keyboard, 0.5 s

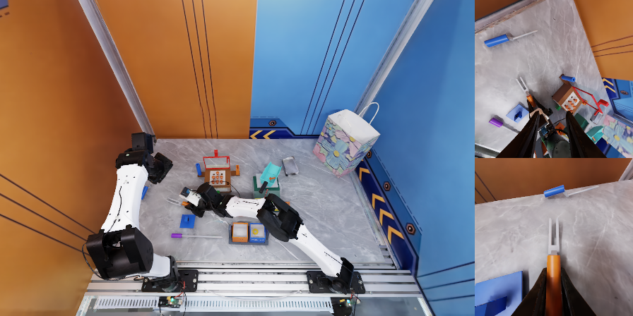R -232 860 433, -81 54 23, 27 0 96, 17. L -289 643 476, 5 86 51, 56 -44 70, 38. Camera 879, 0 76 64, 100 0 0

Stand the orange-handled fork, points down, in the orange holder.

R> d61 r68 s33 k6 e32 l7 x17 L> x1
